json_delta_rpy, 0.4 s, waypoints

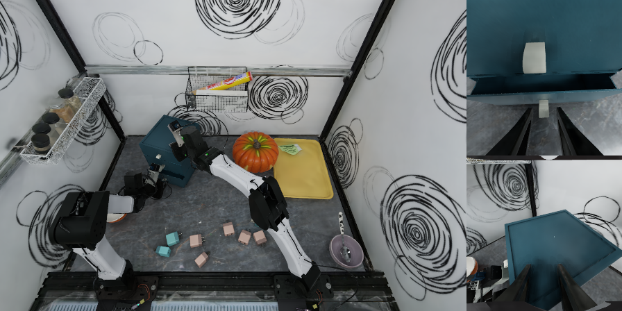R 483 176 238, 65 65 -39, 71 -71 0, 41. L 415 264 47, 76 -29 -58, -36 -93 0, 36. Camera -122 -52 887, 64 -1 -77, -1 -100 1

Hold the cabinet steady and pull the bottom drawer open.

{"right": {"position": {"x": -0.7, "y": 0.6, "z": -28.9}, "rotation": {"roll": 0.9, "pitch": -0.9, "yaw": -0.3}, "grip": 0.44}, "left": {"position": {"x": 4.2, "y": 1.7, "z": -2.9}, "rotation": {"roll": 0.0, "pitch": 1.0, "yaw": 2.0}, "grip": 0.00}}
